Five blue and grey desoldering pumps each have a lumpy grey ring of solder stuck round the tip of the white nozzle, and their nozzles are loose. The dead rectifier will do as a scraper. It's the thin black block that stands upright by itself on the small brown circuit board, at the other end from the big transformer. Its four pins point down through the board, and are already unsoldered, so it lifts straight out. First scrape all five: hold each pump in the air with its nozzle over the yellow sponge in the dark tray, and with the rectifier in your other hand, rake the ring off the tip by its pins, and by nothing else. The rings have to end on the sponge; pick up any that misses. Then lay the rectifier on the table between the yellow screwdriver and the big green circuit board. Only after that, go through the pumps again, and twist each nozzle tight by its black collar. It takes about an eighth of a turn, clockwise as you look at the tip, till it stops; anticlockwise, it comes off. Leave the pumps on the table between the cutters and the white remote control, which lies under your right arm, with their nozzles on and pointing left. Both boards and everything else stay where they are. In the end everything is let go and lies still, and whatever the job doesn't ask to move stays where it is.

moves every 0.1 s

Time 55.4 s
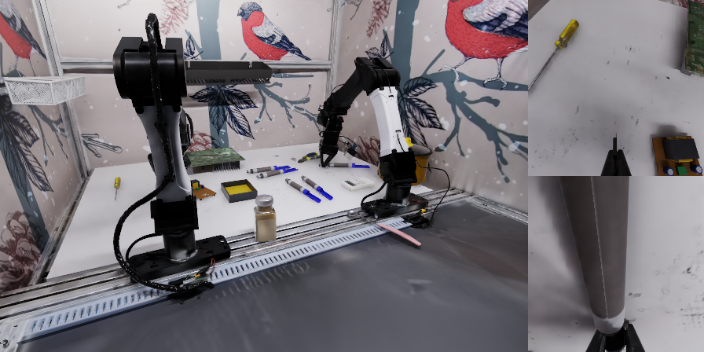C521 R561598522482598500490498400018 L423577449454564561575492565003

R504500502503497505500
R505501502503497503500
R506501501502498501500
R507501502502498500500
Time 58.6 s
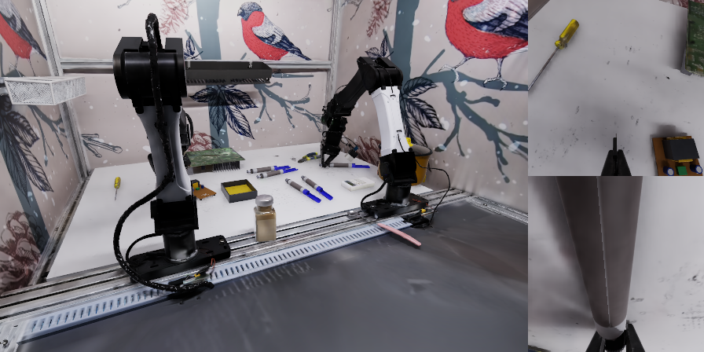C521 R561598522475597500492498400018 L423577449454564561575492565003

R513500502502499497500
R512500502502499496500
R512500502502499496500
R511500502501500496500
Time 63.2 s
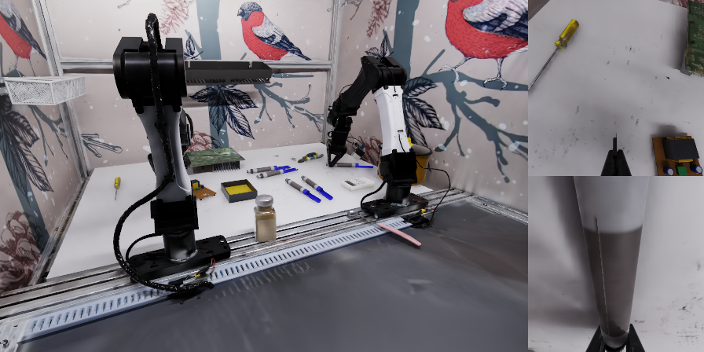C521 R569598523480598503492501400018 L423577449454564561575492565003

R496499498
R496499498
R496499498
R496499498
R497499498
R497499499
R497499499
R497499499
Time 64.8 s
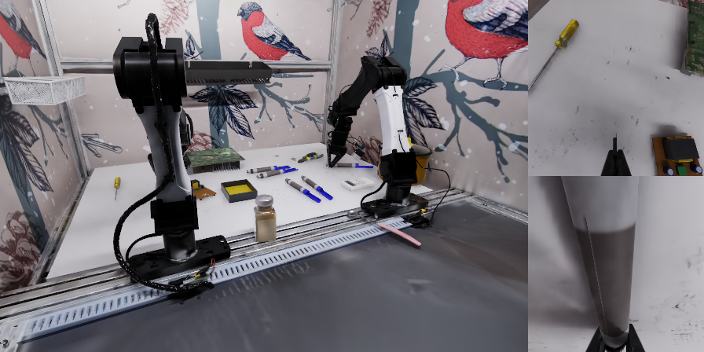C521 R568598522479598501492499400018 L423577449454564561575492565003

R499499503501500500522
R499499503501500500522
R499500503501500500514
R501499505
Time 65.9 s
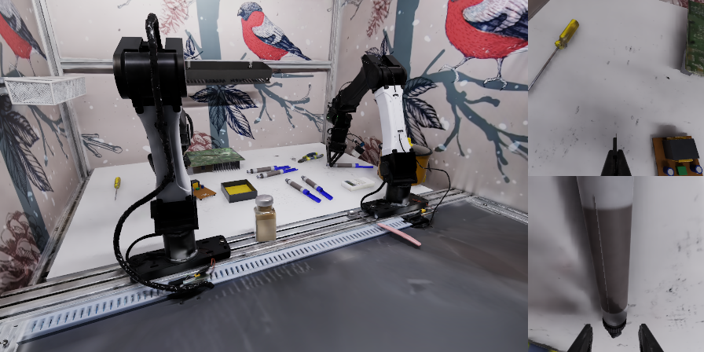C521 R568593522479598500493499400039 L423577449454564561575492565003

R503476502503494499500
R504485500503487498500
R506489500503481497500
R506489502505477496500
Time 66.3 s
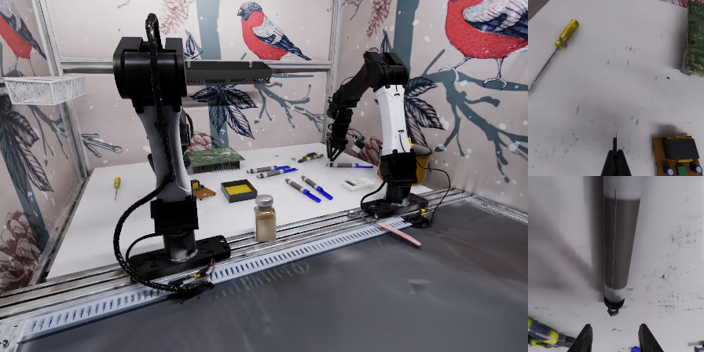C521 R568590521480598500504500400039 L423577449454564561575492565003

R507490503506474495500
R508490502506472495500
R508489503506471494500
R508489503506470494500
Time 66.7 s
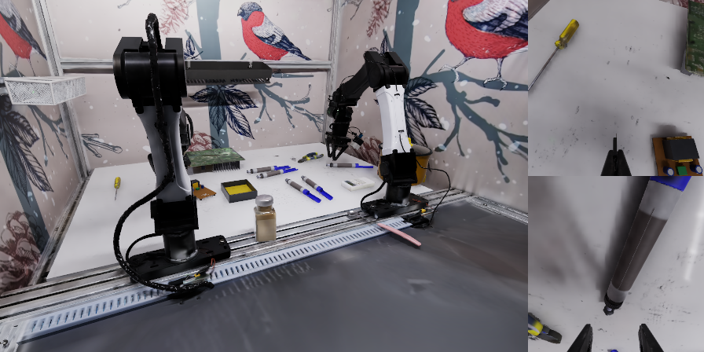C521 R570589521483599499528503404039 L423577449454564561575492565003

R508489504507469494500
R508489503507469494500
R507488503507469494500
R507487504507469494500
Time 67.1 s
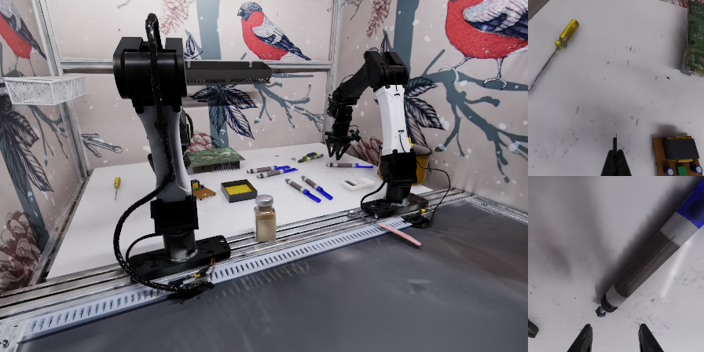C521 R572588520488599498553505415039 L423577449454564561575492565003

R507485504508468494500
R507484505508469494500
R506484505508469495500
R506485505508469494500
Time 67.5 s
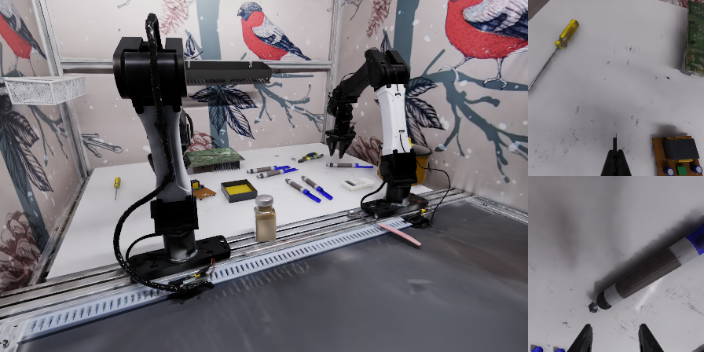C521 R573587520492600500574506434039 L423577449454564561575492565003

R507487504507469494500
R507487504507469494500
R507488503507469494500
R507488502507469494500
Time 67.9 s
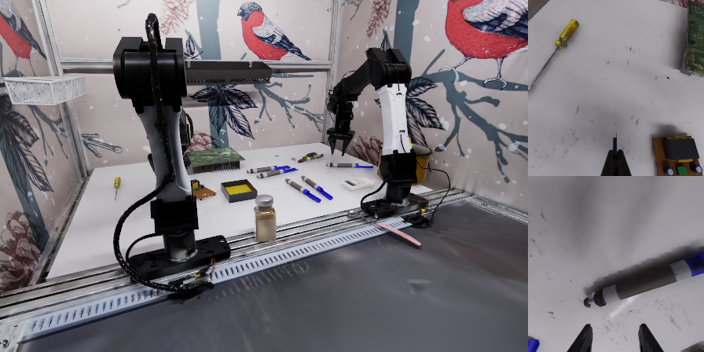C521 R575584521496600503590505457039 L423577449454564561575492565003

R507490501507468494500
R506491502508469495500
R506492504508469496500
R505493505509469499500
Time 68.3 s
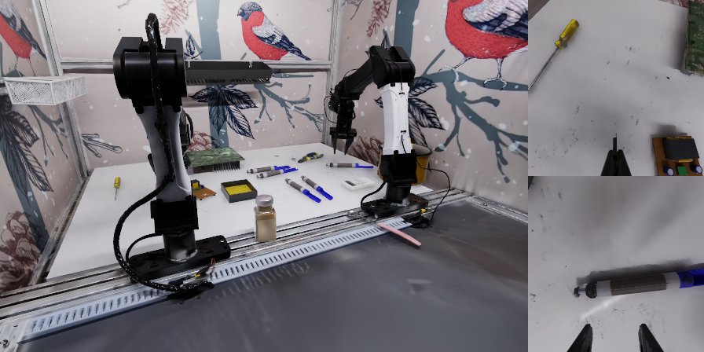C521 R576583520498600506599503484039 L423577449454564561575492565003

R506494507511470501500
R505495506511470504500
R505495508512471506500
R504494510512471507500
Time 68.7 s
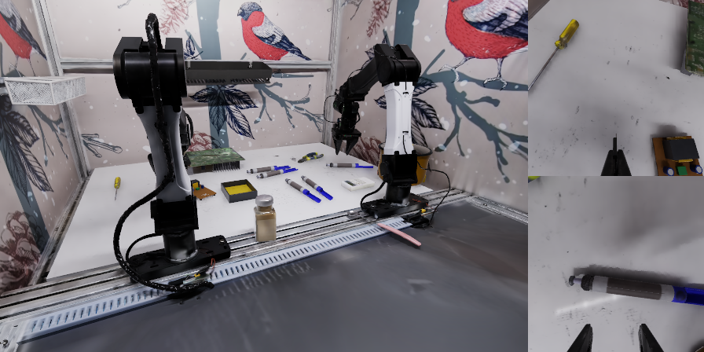C521 R579584519494599511599505511039 L423577449454564561575492565003

R502495510513471508500
R500495509513470509500
R500495508513470509500
R500494508513470509500
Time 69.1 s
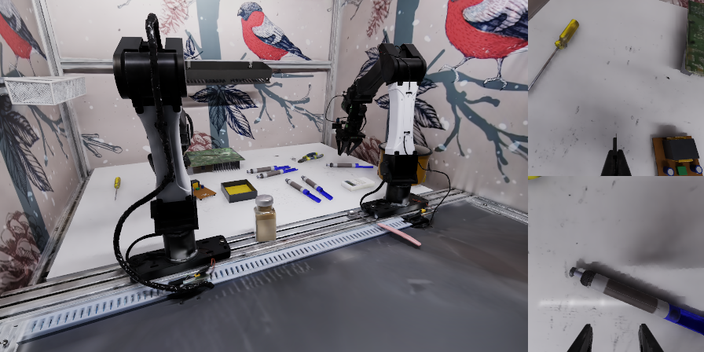C521 R580584519483597515592510537039 L423577449454564561575492565003

R499493508513470510500
R499493507513470510500
R498493507514469510500
R498494505513470510500
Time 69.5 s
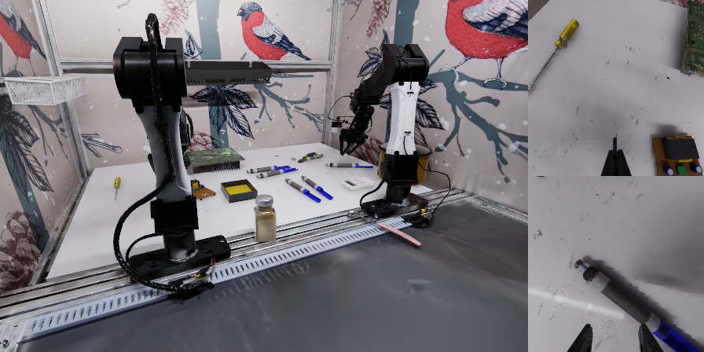C521 R582584520471594517579513560039 L423577449454564561575492565003

R498495504513470510500
R498497503512470510500
R498499502511470510500
R498501502510469510500
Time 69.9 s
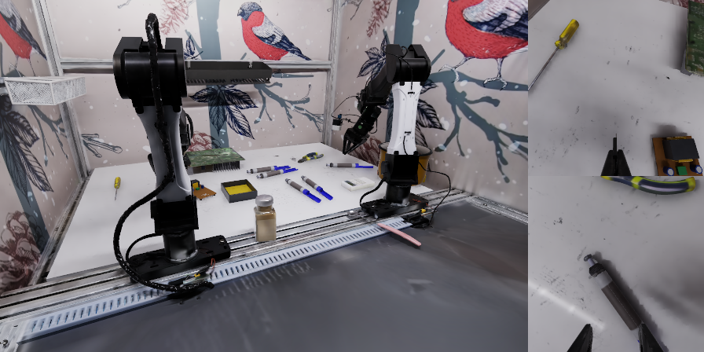C521 R583583520460590517559511580039 L423577449454564561575492565003

R498501502510469510500
R498499503510470510500
R498498502510470511500
R499498501510470511500
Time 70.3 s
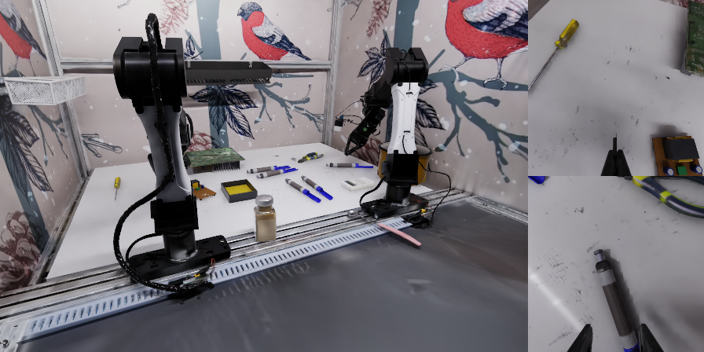C521 R584584521451586511534507594039 L423577449454564561575492565003

R499499499509471511500
R499503497508474511500
R497505497506478510500
R497505497504484508500
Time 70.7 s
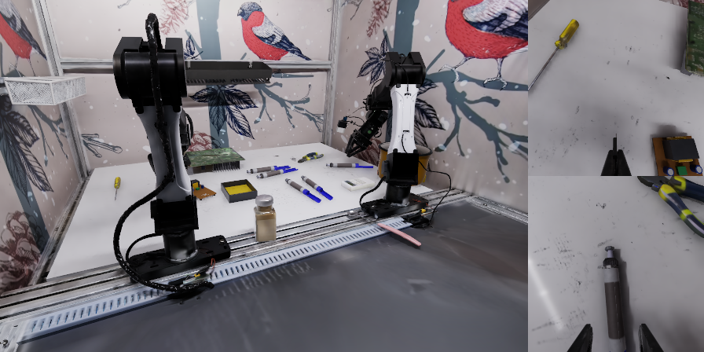C521 R585586521444583504511502599039 L423577449454564561575492565003

R497505498503490507500
R497505499502494506500
R498507500501496505500
R499510500500497505500
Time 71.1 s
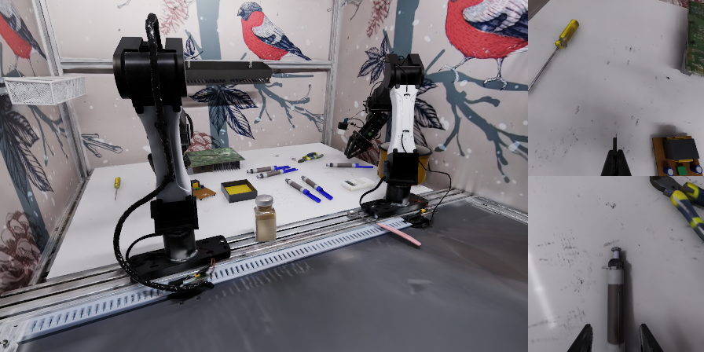C521 R584587521442582502504500600039 L423577449454564561575492565003

R499509500500498505500
R499506501500499505500
R499503501500500504500
R498503500500500504500
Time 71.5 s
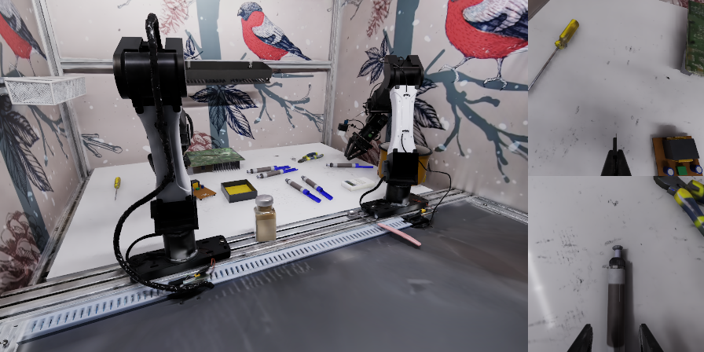C521 R584588521442581502502499600039 L423577449454564561575492565003

R498503500499500504500
R498503500499500504500
R499503499499500504500
hold
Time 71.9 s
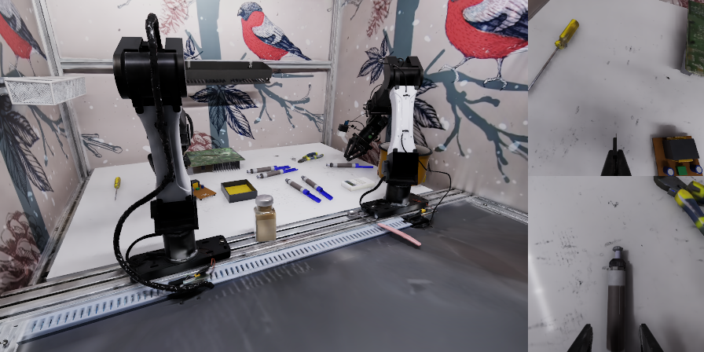C521 R584589521440580501502500600039 L423577449454564561575492565003

hold
hold
hold
hold
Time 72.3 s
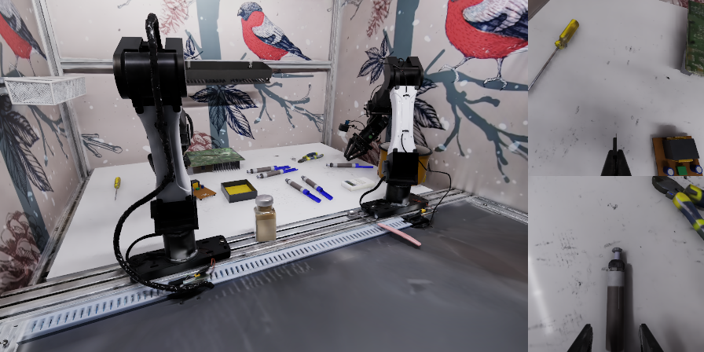C521 R584589521439579502502499600039 L423577449454564561575492565003

hold
R501503500
R502505500
R503510500499501499500
R505513501
R505515501
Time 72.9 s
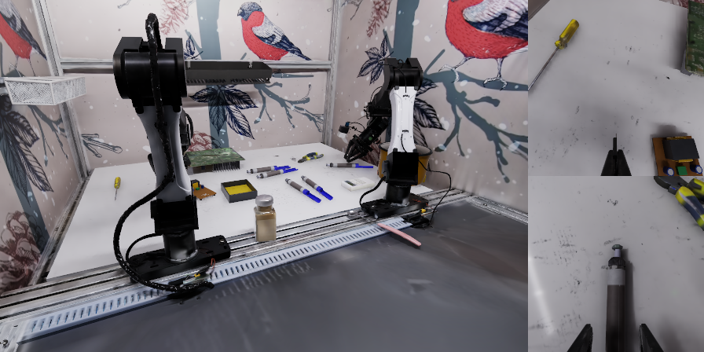C521 R585591521438579501502501600039 L423577449454564561575492565003

R505516501
R504515500
R503512501
R503511500
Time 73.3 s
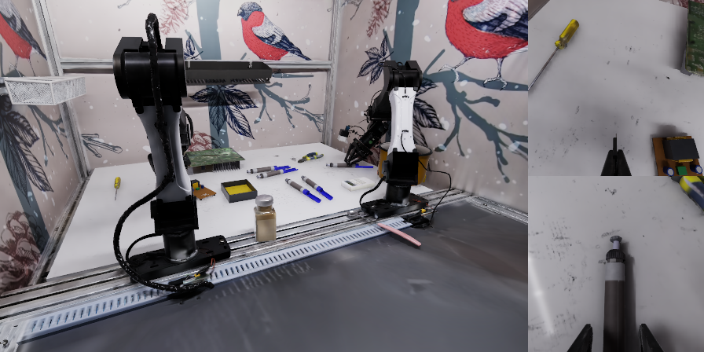C521 R585594521438579501503501600039 L423577448454564561575492565003

R502512500
R502513499
R502511500
R502508500
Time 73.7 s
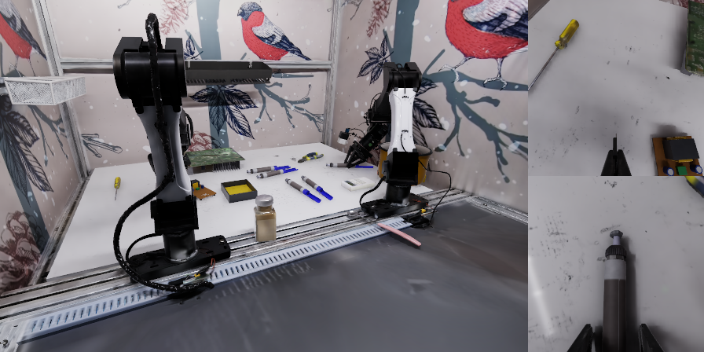C521 R585597521438579501503501600039 L423577448454564561575492565003

R502505500
R502504500
R502504499
R502503499
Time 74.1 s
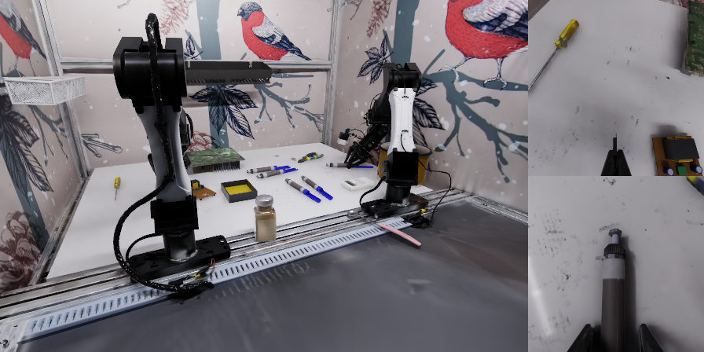C521 R585597521438579502503500600039 L423577448454564561575492565003

R502502499
R502501500
hold
hold
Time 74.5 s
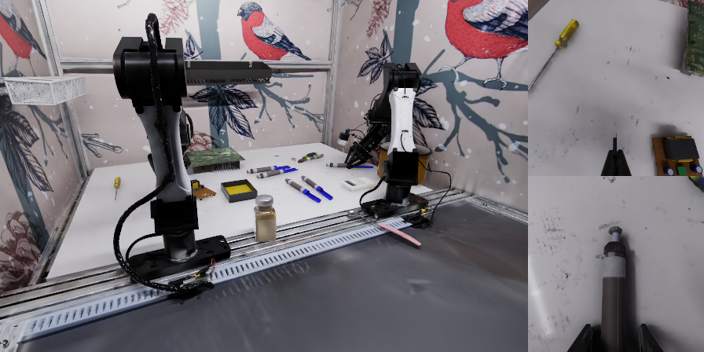C521 R586598521439579502503500600039 L423577448454564561575492565003

hold
R501500500500501500461
R500500500500501500461
R500500500500501500483
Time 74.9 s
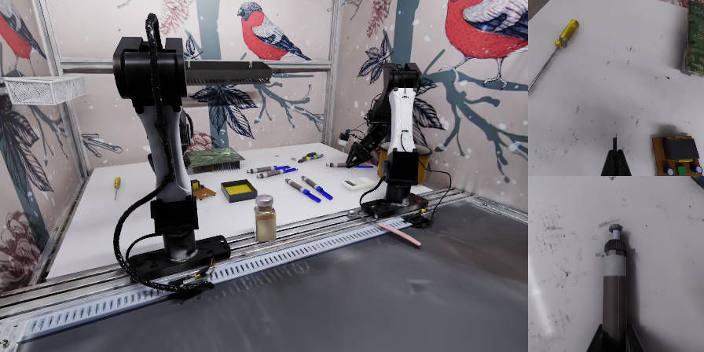C521 R586598521439579502503500600018 L423577448454564561575492565003

R500500500500500500484
R500500500500500500484
R500500500500500500484
R499499500500500499490
R498499500500500497490
R496498500500500495490
R495497500500500493490
R495496500500501492490
R494496500500500491490
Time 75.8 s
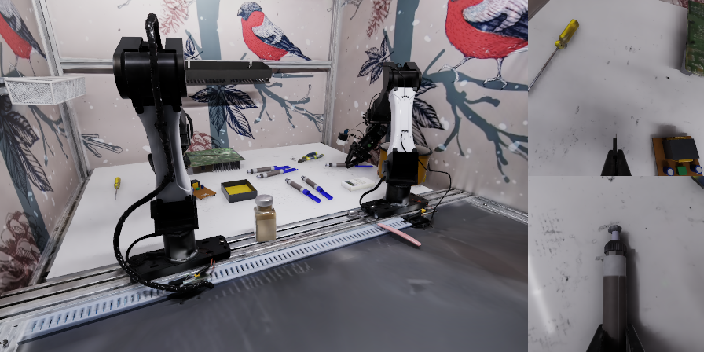C521 R585598521441580502504501600018 L423577448454564561575492565003

R494497500501500492490
R495498500501500493490
R496498499501500495490
R495499499500499495490
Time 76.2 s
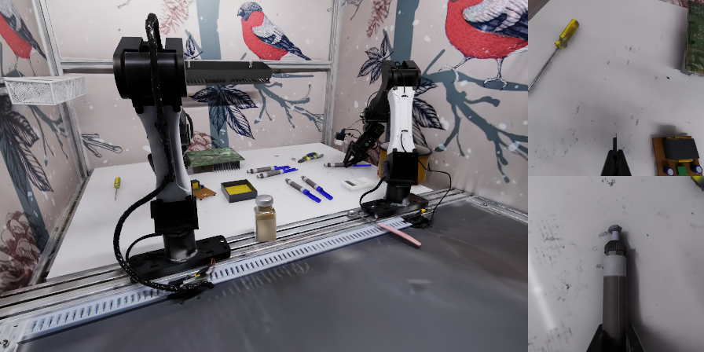C521 R583597521443582502505500600018 L423577448454564561575492565003

R494499498500499496490
R494499497500499496490
R496499497501499496490
R498499498501499496490
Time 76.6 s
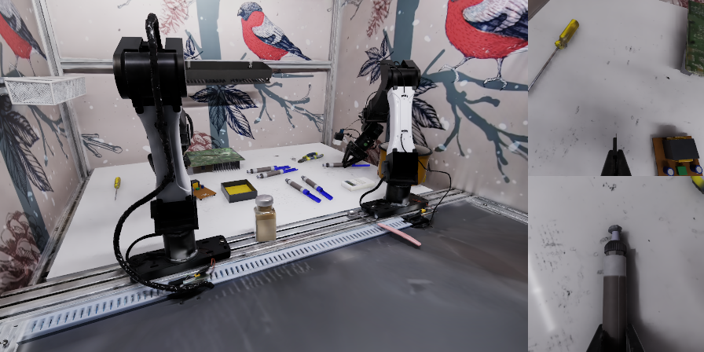C521 R582597520443582503505500600018 L423577448454564561575492565003

R498499498500499496490
R498499498500499496490
R499499498500499496490
R499499498500499497490
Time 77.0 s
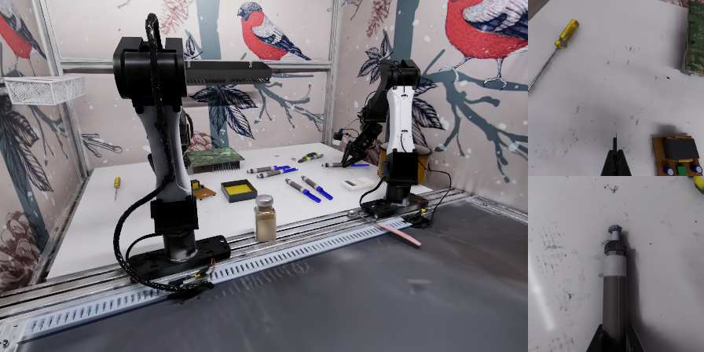C521 R581597520444583502504500600018 L423577448454564561575492565003

hold
hold
hold
hold
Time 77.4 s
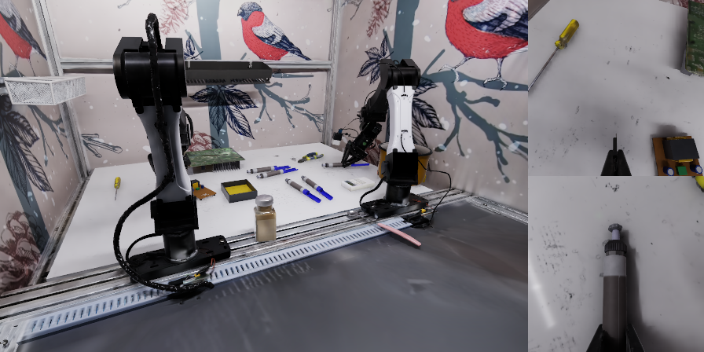C521 R581597520445584502504500600018 L423577448454564561575492565003

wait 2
R500500499
R499500498
R498500498
R498500497
R497500496
R496500496
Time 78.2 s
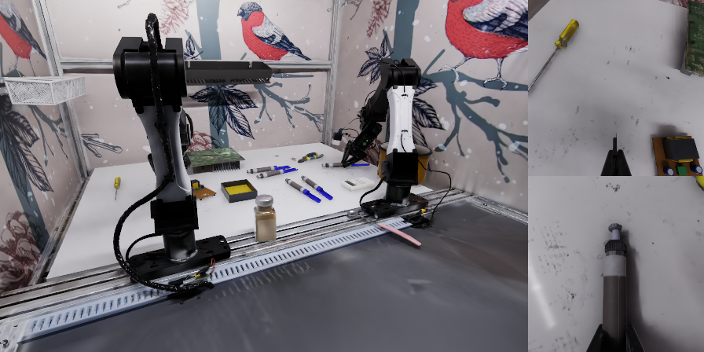C521 R581597519445584503505500600018 L423577448454564561575492565003

R496500496
R496500497
R497500498
R497501499
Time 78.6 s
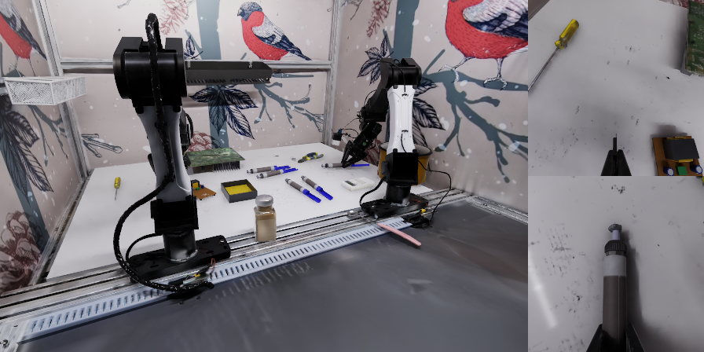C521 R580597518445584502505500600018 L423577448454564561575492565003

R497501500
R498500500
R498500500
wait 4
R499501500
R499501499
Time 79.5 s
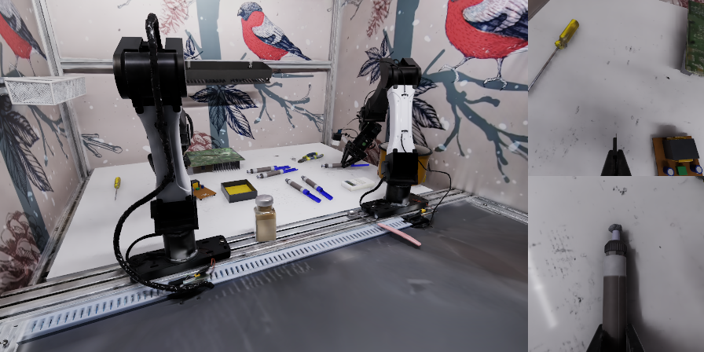C521 R580597518445584502504500600018 L423577448454564561575492565003

R498501498
R498500497
R498500497
R498500496
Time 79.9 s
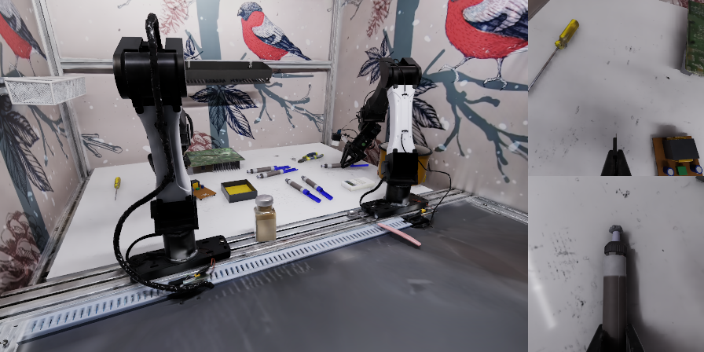C521 R579597517445584502504500600018 L423577448454564561575492565003

R498500497
R498500497
R497500497
R497500497
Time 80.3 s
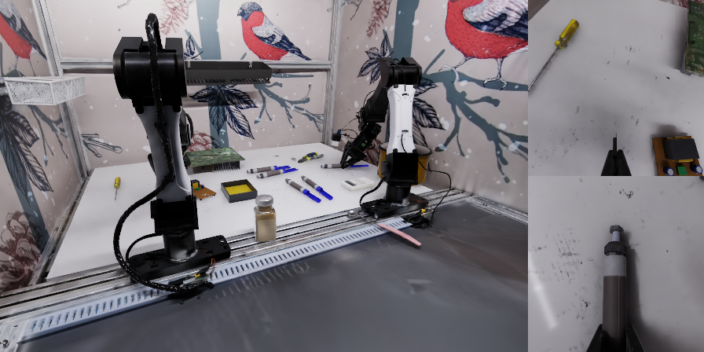C521 R579597517445584503504499600018 L423577448454564561575492565003

R498500498
R498500498
R498500498
R498500498
R498500498
R498500498
R498500498
R499500498
R499500498
